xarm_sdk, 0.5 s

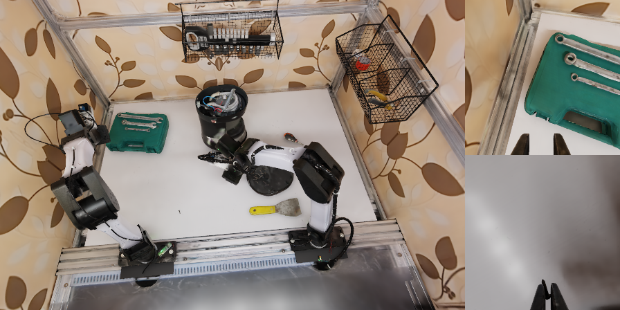R 254 -7 51, 10 27 -96, 88 -48 -4, 5. L 424 474 173, 69 13 -71, 18 -98 -1, 19. Camera -190 -1 956, 52 -2 -86, -8 -100 -2
right.set_servo_cartesian([254.2, -7.3, 51.5, -177.6, -16.8, 60.6])
right.set_gripper_position(44)
left.set_servo_cartesian([423.9, 474.2, 173.4, -179.2, -44.4, 9.9])
left.set_gripper_position(176)

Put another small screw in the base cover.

right.set_servo_cartesian([238.9, -89.9, 66.2, -178.0, -17.9, 56.7])
right.set_gripper_position(0)
left.set_servo_cartesian([423.7, 474.2, 173.4, -179.2, -44.4, 9.8])
left.set_gripper_position(171)
